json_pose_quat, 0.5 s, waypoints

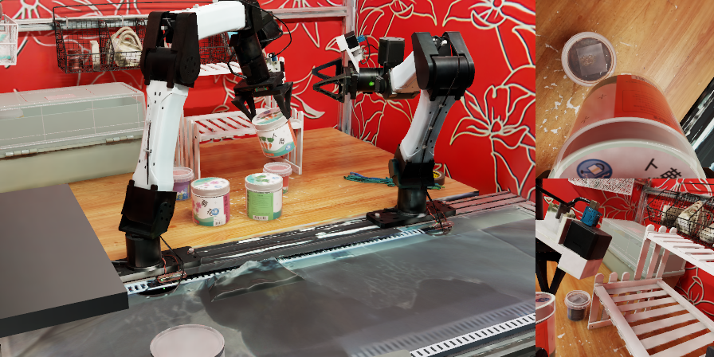R 266 -205 272, 44 90 1, 88 -44 19, 90. L 211 -51 211, 1 -33 -94, -76 -61 21, 84. Camera -1078 549 550, 86 -40 -33, -42 -91 0
{"right": {"position": [0.266, -0.205, 0.272], "rotation": [0.316, -0.561, -0.427, -0.635], "gripper": 0.090}, "left": {"position": [0.211, -0.051, 0.211], "rotation": [0.150, 0.894, -0.415, 0.075], "gripper": 0.084}}

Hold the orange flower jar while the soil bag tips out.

{"right": {"position": [0.243, -0.075, 0.225], "rotation": [0.349, -0.448, -0.541, -0.620], "gripper": 0.091}, "left": {"position": [0.249, 0.053, 0.250], "rotation": [0.375, 0.908, -0.141, 0.124], "gripper": 0.070}}
